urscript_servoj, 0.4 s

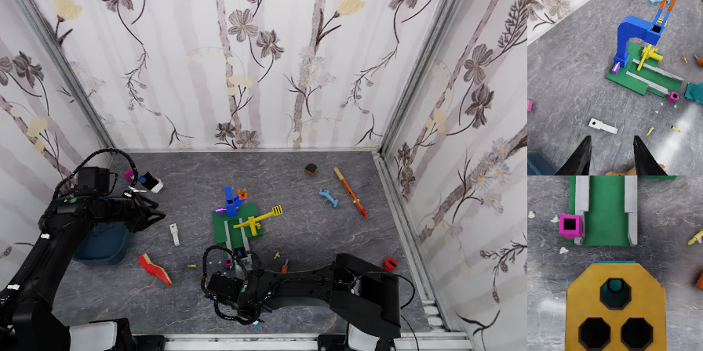R joints 75 96 54 -35 26 57, 157 -17 50, 47 6 -88, 23 -97 6, 18. L joints 5 73 63 -49 37 44, 311 237 216, 45 -55 -71, -77 -64 1, 36. Camera -128 -65 903, 64 0 -77, 0 -100 0
servoj([1.3040, 1.6812, 0.9458, -0.6078, 0.4535, 0.9947]) # right
rq_move(204) # right
servoj([0.0937, 1.2806, 1.0953, -0.8551, 0.6399, 0.7687]) # left
rq_move(153) # left

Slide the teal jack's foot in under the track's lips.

servoj([1.2613, 1.6877, 0.9665, -0.5388, 0.4461, 0.9560]) # right
rq_move(255) # right
rq_move(151) # left
